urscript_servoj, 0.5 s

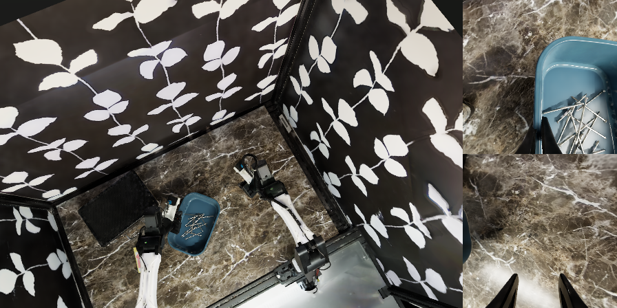R joints -4 98 76 -42 -21 -15, 418 -273 134, 45 32 -83, 31 -93 -19, 41. L joints -25 118 99 -39 23 16, 437 27 126, 25 -56 -79, -76 -62 20, 7. Camera 266 -115 1415, 22 -13 -97, -49 -87 1
servoj([-0.0635, 1.7095, 1.3267, -0.7302, -0.3595, -0.2659]) # right
rq_move(144) # right
servoj([-0.4373, 2.0639, 1.7252, -0.6859, 0.4037, 0.2747]) # left
rq_move(236) # left

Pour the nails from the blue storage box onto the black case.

rq_move(143) # right
servoj([-0.4376, 2.0198, 1.7306, -0.6902, 0.4078, 0.2718]) # left
rq_move(255) # left
